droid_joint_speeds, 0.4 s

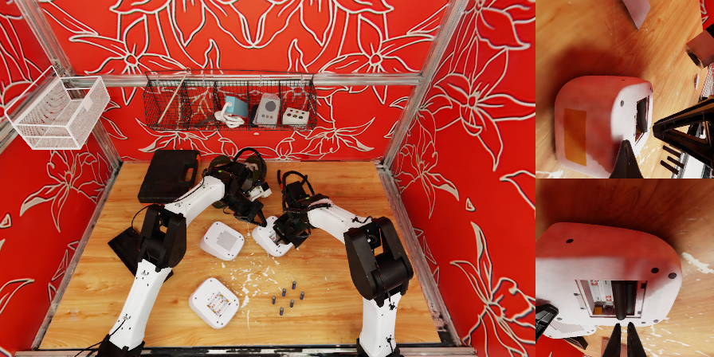R joints 25 111 76 -40 -20 70, 351 -86 57, 8 40 -91, -66 -66 -35, 5. L joints -27 144 126 -63 44 5, 407 -34 66, -21 -67 -71, -50 -55 67, 0. Camera -110 -45 873, 67 0 -75, 0 -100 0

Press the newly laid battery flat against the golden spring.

[0.00, 0.00, 0.00, 0.00, 0.00, 0.00, 0.96, 0.00, 0.00, 0.00, 0.00, 0.00, 0.00, 1.00]
